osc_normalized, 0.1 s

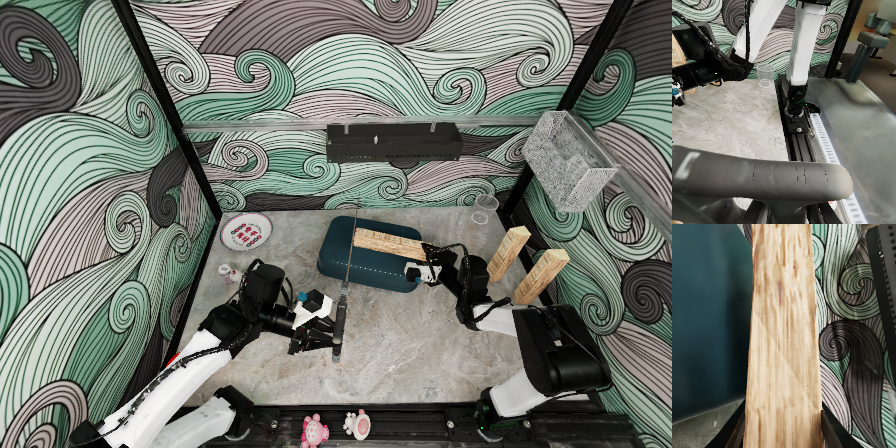R 407 -195 157, 87 46 -18, 28 -17 94, 45. L 116 55 264, -17 -94 -29, -98 14 12, 27. Camera -141 35 897, 67 3 -74, 1 -100 -3

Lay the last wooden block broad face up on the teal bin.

[-0.003, -0.006, -0.058, -0.029, 0.000, -0.005, 1.00, 0.000, 0.000, 0.000, 0.000, 0.000, 0.000, 1.00]
